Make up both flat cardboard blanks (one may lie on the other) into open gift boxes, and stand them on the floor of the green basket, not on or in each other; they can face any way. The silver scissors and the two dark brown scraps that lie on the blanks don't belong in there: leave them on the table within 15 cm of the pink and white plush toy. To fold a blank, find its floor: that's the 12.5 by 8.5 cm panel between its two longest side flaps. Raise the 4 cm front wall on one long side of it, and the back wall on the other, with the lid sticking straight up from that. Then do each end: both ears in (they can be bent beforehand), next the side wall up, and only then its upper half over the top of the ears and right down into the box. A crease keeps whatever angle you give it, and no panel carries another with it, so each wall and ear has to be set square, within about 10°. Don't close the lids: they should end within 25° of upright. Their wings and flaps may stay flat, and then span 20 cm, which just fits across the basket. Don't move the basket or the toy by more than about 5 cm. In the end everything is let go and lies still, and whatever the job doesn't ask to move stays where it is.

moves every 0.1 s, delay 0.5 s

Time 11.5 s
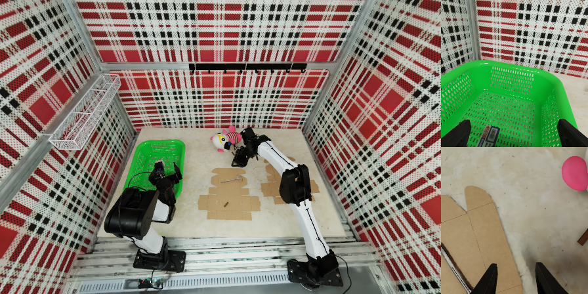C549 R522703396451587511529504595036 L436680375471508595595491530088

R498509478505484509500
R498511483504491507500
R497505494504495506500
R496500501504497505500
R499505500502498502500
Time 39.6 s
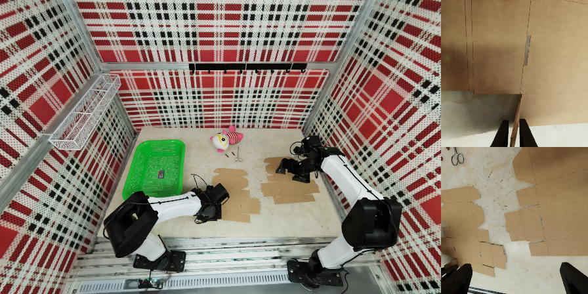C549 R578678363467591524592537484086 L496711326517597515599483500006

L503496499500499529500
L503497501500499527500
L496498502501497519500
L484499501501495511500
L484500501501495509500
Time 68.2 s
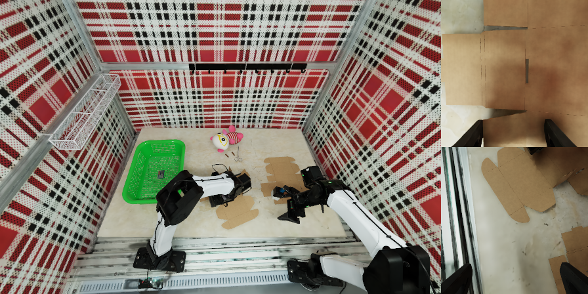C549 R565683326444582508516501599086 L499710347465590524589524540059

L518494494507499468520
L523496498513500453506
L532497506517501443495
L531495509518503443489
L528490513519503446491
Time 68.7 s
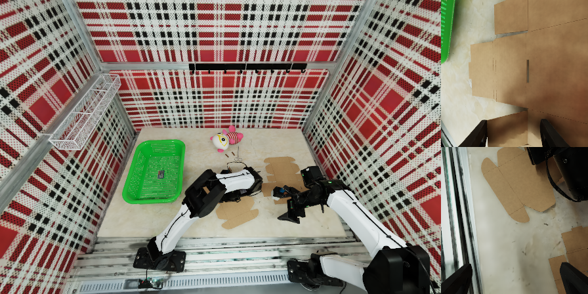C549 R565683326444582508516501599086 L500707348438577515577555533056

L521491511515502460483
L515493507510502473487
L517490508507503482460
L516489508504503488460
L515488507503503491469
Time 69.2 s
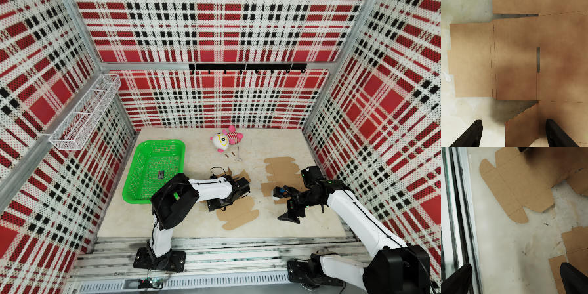C549 R565683326444582508516501599086 L497710342476593527591512540061

L511488505501503493490
L510489505501502493500
L509489505501502494500
L509489504502502494500
L509490504496501509500
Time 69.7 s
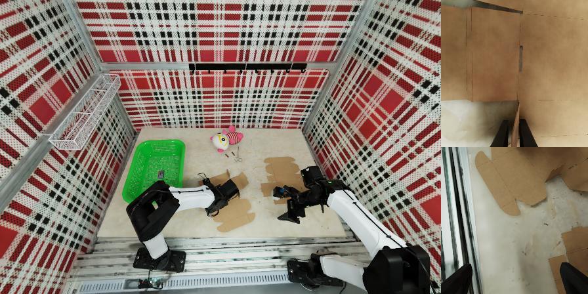C549 R565683326444582508516501599086 L498711342497593536591488540006

L508492504491501524500
L506496503491500524500
L494503496494500520500
L479506487495498515500
L480505490497498512500
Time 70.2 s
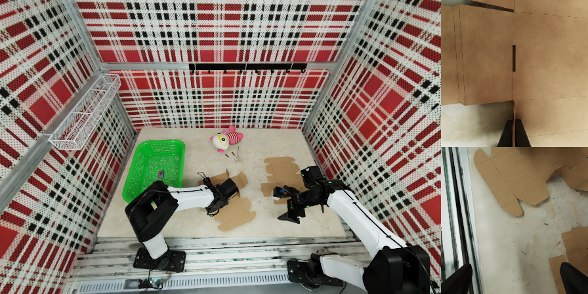C549 R565683326444582508516501599086 L499710343500594535591485539001

L487504495499498508500
L490504497500498507500
L493504498500498505500
L496503499500499504500
hold
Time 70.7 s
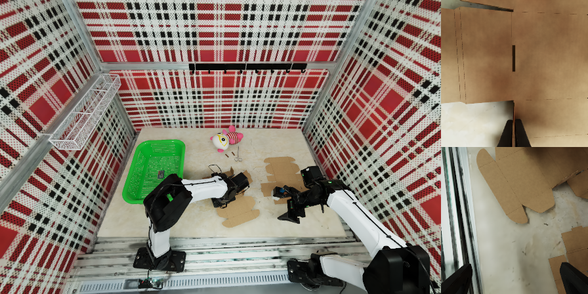C549 R565683326444582508516501599086 L503708345488595528593501538001

hold
L502498501
L503499501
L503499501
L502499501
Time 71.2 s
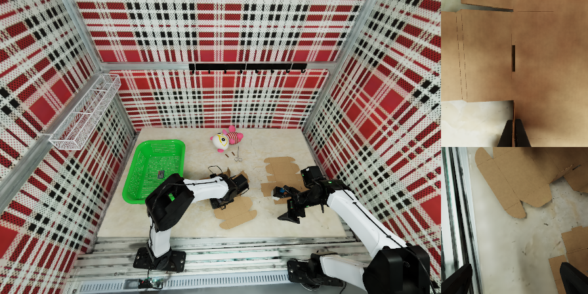C549 R565683326444582508516501599086 L500709344481594527592507539001

hold
hold
hold
L501495501501501498500
L501489502501502497500
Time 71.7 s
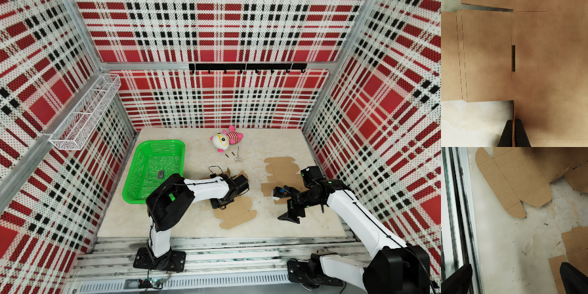C549 R565683326444582508516501599086 L500709344480594528592507539001

L502489504501506497500
L503489505501510496500
L505489508501520496500
L506491509501528496500
L504494511501535497500
L504496511501539497500
L505496510501535497500
L506496509501530496500
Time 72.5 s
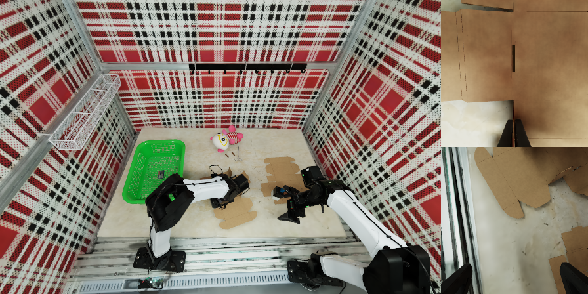C549 R565683326444582508516501599086 L501708345482594529594508534001

L506496507501521496500
L504497504500513496500
L503497502500507496500
L502497501500504496500
L501501501500502497500
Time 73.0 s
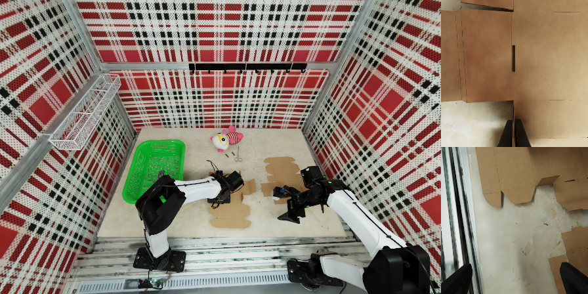C549 R565683326444582508516501599086 L500707348493594533600508499001

L501504501
L501504501
L501504500
L500503500
L500503500
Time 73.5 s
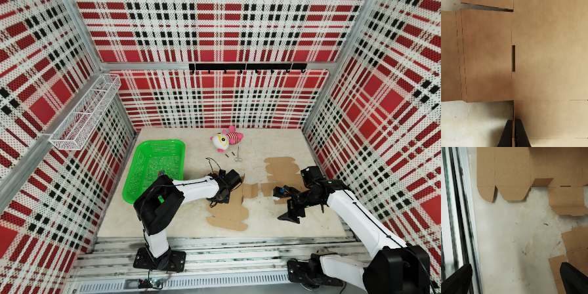C549 R565683326444582508516501599086 L501708349496594533599509486001

L500503500
L500502500
hold
hold
L502498500
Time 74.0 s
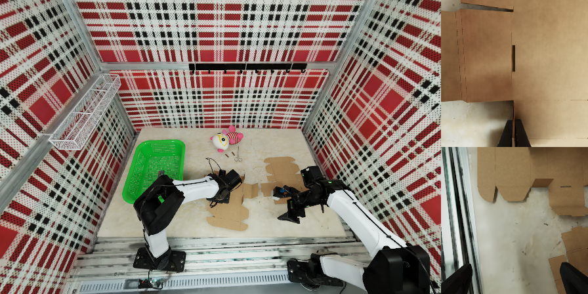C549 R565683326444582508516501599086 L501708349497594533599508486001

L502497500
L501497500
L501497500
L500497501
hold
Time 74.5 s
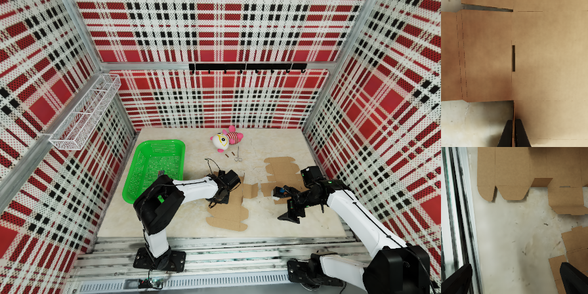C549 R565683326444582508516501599086 L501709349498595532599507485001

hold
hold
hold
L500500500500500501522
L500500500500500501522
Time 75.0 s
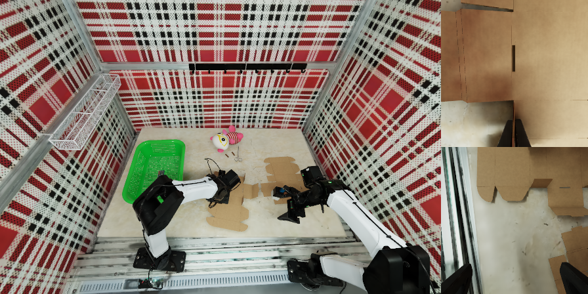C549 R565683326444582508516501599086 L501709349500595533599506485001

L500500500500500501516
hold
hold
hold
L498483498499500501540
L496465496498500501540
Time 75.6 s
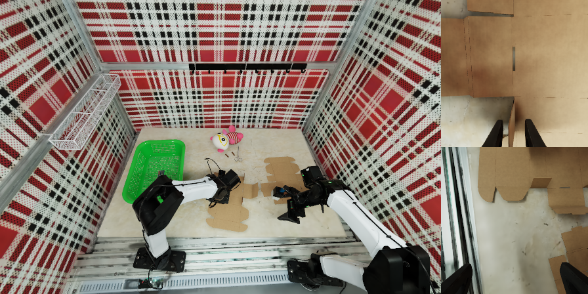C549 R565683326444582508516501599086 L501709349500595533599506485022

L498456500498501500540
L500455504497502500526
L500476515494503500517
L500495524491504501505
L501511541489504500500
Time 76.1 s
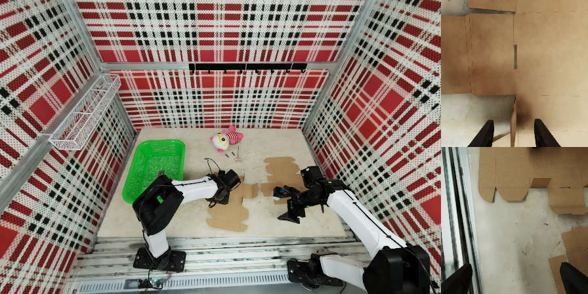C549 R565683326444582508516501599086 L501707349498595531599507485050

L504520554488506499500
L507520559491505497500
L509516559494505495500
L509520544498503495500
L508527533501502496500
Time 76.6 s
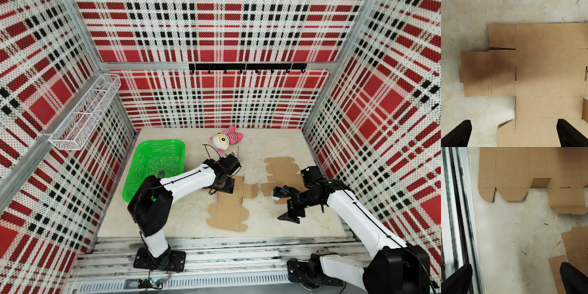C549 R565683326444582508516501599086 L502692357502595531599503484086

L506537516500502497500
L507542509500502497500
L504542503498501499500
L502540501496501500500
L502535500496501501500
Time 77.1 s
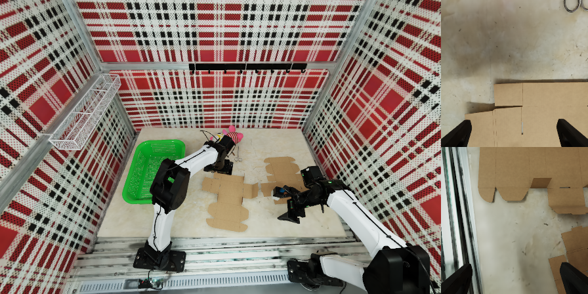C549 R565683326444582508516501599086 L502697381505596526599499484086

L500532498496500501500
L500525497497500501500
L500521497
L500518497
L500517498
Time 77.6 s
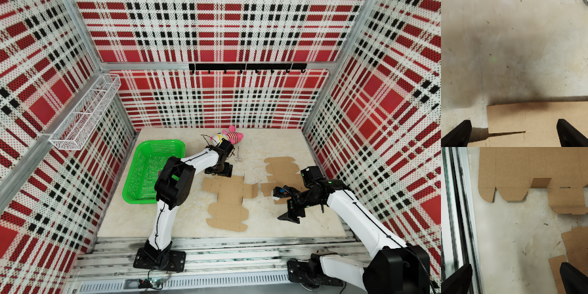C549 R565683326444582508516501599086 L503708383506596526599498483086

L500517497
L500517497
L499515497
L500511497
L499510496
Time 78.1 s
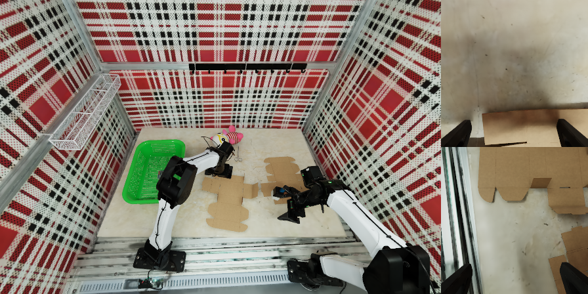C549 R565683326444582508516501599086 L503710383506597525599499483086

L498510496
L498510495497500501500
L497510495497500501500
L497509495497500501500
L498509495497500501500
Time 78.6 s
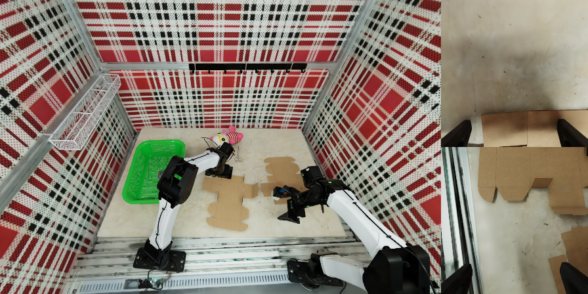C549 R565683326444582508516501599086 L503712384506597525599498483087

L498510495497500501500
L497509495497500501500
L497509495497500501500
L502506497497500501489
L506503499497499501489
L506503499497499501489
L503503498497499501495
L501503496498499502493
L502503496498499502494
L500503495498499507492
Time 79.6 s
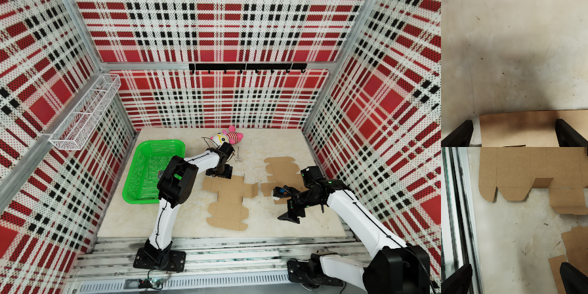C549 R565683326444582508516501599086 L504712384507596526599498483080

L498502495499499511495
L494501493500499520493
L490499491500499527495
L487496489502499537492
L484493488502498544494
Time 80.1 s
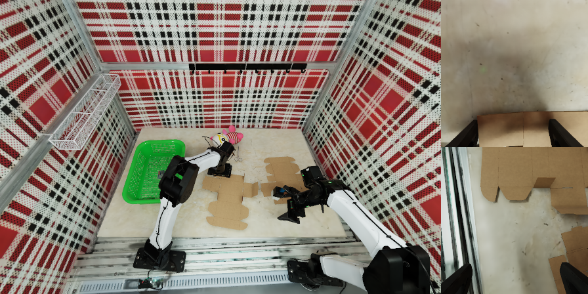C549 R565683326444582508516501599086 L504712385506597525599498485068

L486488489504498546493
L489483491506498544500
L492487494504499527495
L496491496502499510500
L503490498497500486521
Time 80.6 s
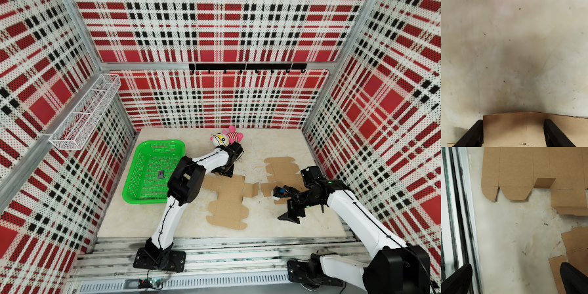C549 R565683326444582508516501599086 L505710386483594529596522485058

L511488500494502467522
L516491499491504452507
L526494499490507442495
L526492498491508444488
L525488497493508447491
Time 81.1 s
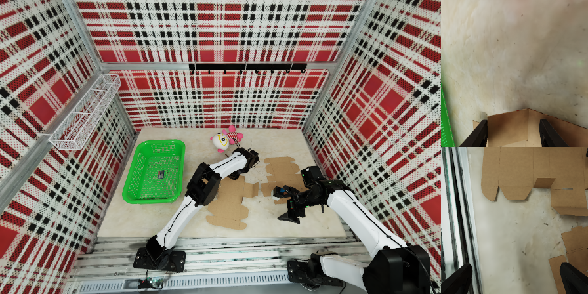C549 R565683326444582508516501599086 L506708386451579537581557487055

L517486497496506461483
L507485496498503475488
L507483497499503486460
L509484497500503491460
L510484497501503493469
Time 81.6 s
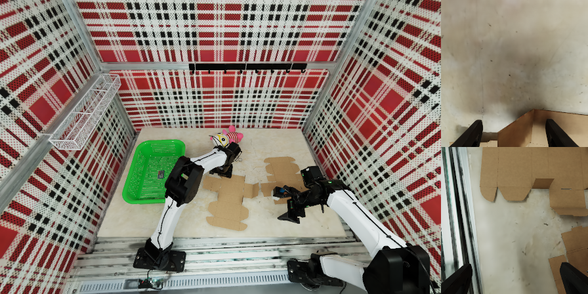C549 R565683326444582508516501599086 L503711385495596526599509486061

L507483499502503495490
L504483500502502497500
L503484500503502498500
L504484500503502498500
L505488499503501512500
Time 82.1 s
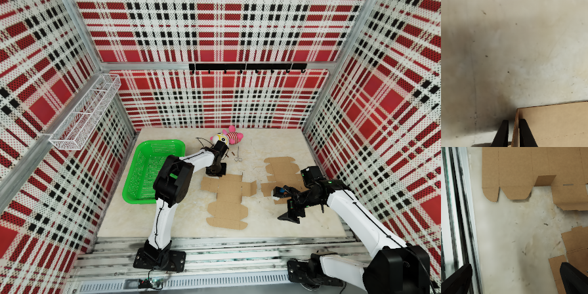C549 R565683326444582508516501599086 L503712384519596521598484487006

L507492498504501526500
L507492500505500525500
L501498502504499518500
L487502501501495511500
L483501507501494507500
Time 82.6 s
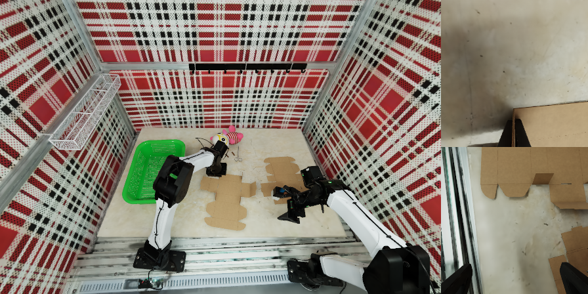C549 R565683326444582508516501599086 L503712383519596521598483486001

L488500509502494505500
L492499509502495503500
L496499508502496502500
L499497506502498501500
L500497504
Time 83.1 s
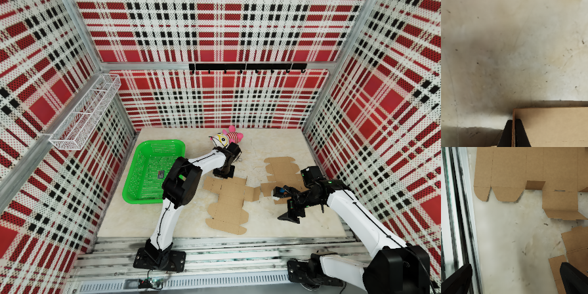C549 R565683326444582508516501599086 L508710380503597522598502479001

L501499502
hold
hold
hold
hold
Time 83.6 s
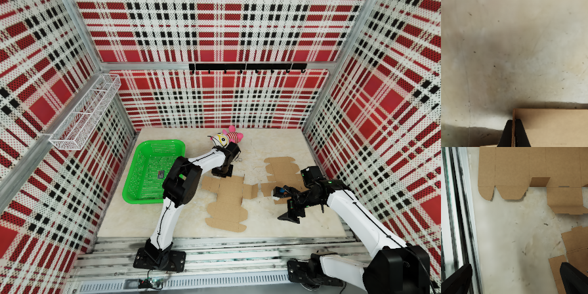C549 R565683326444582508516501599086 L506710382498597523598506484001

hold
L501500500500500499522
L501500500500500499522
L501500500500500499516
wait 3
L499479497499500499540
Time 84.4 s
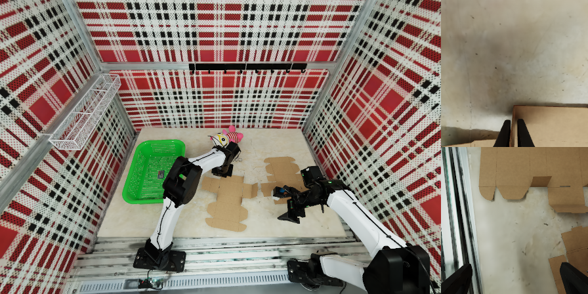C549 R565683326444582508516501599086 L506710383498597524598506484014

L497459494499501499540
L496447495499501498540
L494440494500501496527
L486450489499503494517
L479464485498504493505
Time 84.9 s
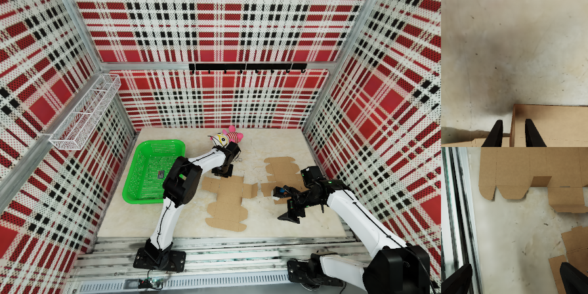C549 R565683326444582508516501599086 L506710383498597524598506484031

L469483478497505494500
L462499472495506494500
L467516475496505496500
L475524482499503496500
L490529492503503496500
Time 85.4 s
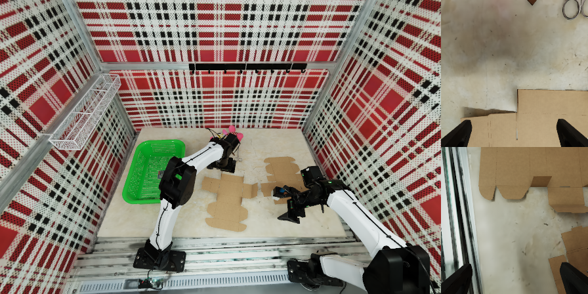C549 R565683326444582508516501599086 L504696383501597524599503485086

L500530497504504496500
L505521502504504497500
L506516505502503498500
L504517501499503499500
L501522495497502501500
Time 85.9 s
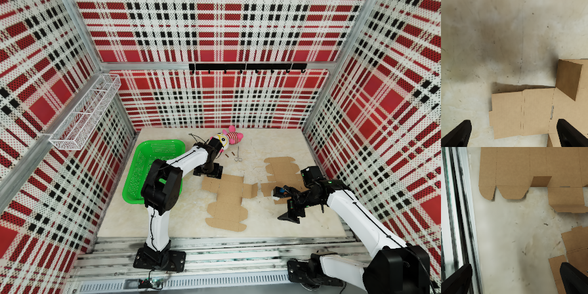C549 R565683326444582508516501599086 L488702373503599515599500485086

L500516493497502501500
L500509493498502501500
L500507493498502501500
L499507493498502501500
L499507493498502501500
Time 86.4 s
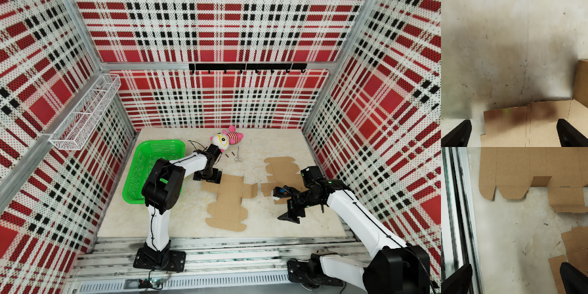C549 R565683326444582508516501599086 L489711373505598517599498484086

L499507493498502501500
L499507493498502501500
L499507493498502501500
L498506494498502501500
L498507494497502501500
L498506494497502501500
L498507493497502501500
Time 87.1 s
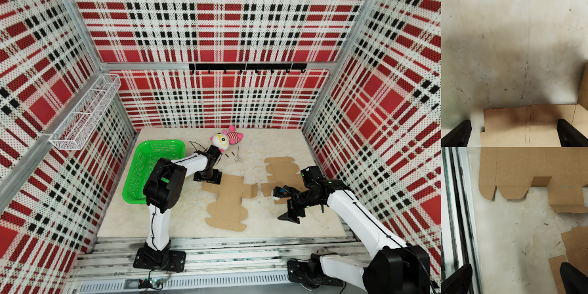C549 R565683326444582508516501599086 L489712374505598517599498484087

L498507493497502501500
L503505496497501501486
L507503499497501500486
L506503499497500501488
L504503499497500501495
L504503498498500501493
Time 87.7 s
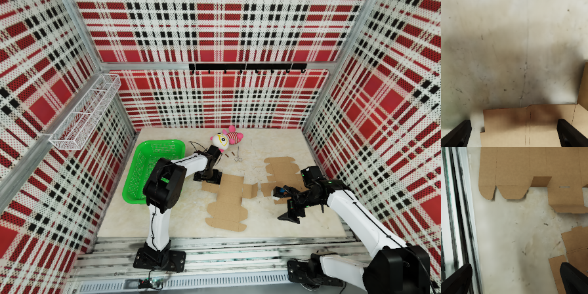C549 R565683326444582508516501599086 L489712374505598517599498484087

L505503497498500502495
L503502497499500506493
L501502497500500511495
L496500496501499519492
L491498495502498526495
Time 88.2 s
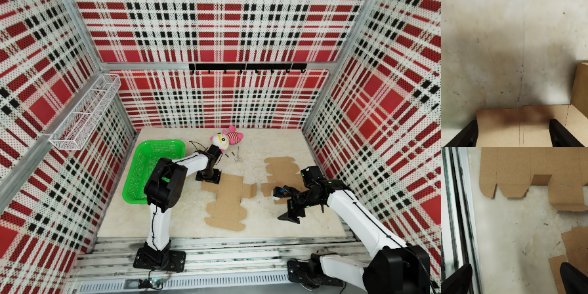C549 R565683326444582508516501599086 L490712374505599516599497483070

L489495495503497535493
L487492494505496543495
L489490495507496544493
L490489496508497543500
L492492497505497526500
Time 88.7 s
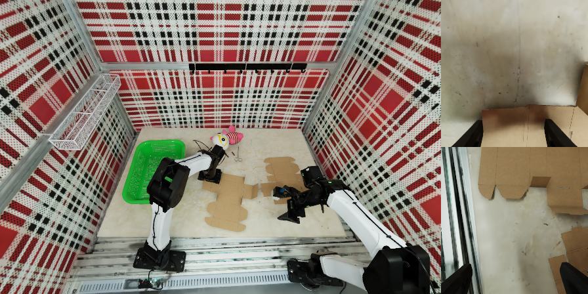C549 R565683326444582508516501599086 L490711375496598518598507482060

L495495499502498511500
L493492496498498493515
L493487495495500481515
L488480493493500473531
L489475493491502469523
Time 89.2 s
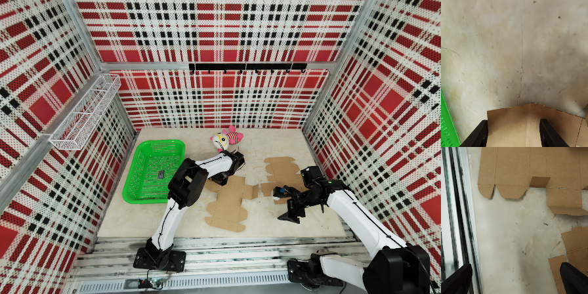C549 R565683326444582508516501599086 L492708375453584526584552483051

L493463496494502477513
L496454499497503487500
L507458498494514492500
L513464496490525494500
L523472496487535493500
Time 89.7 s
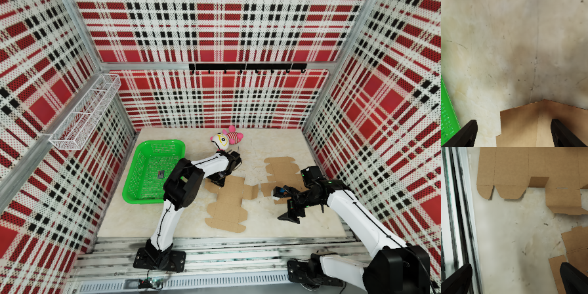C549 R565683326444582508516501599086 L487707373460589522588544483080

L531478496484542492500
L539483498485547489500
L543492498485551488500
L544497495486553488500
L546496495488554486500
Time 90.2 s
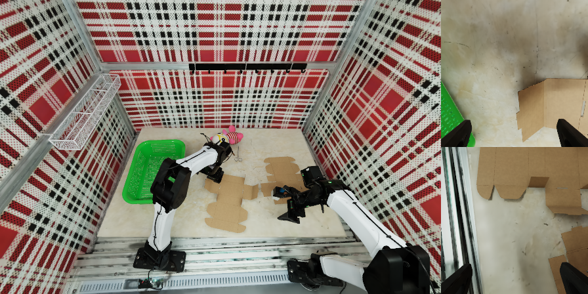C549 R565683326444582508516501599086 L486699372476596516591527468086

L548493496491554484500
L548491496493554482500
L546490497496552481500
L546490498498551480500
L542490500501543482500
